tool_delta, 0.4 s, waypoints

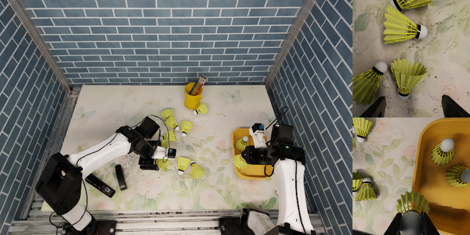R 287 762 350, -25 87 42, 97 23 9, 25. L -72 835 357, 37 93 2, -13 7 -99, 72. Camera 926, 1 82 57, 100 -1 0

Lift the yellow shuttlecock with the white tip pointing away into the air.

R496526497481504497493 L493498502510491517499
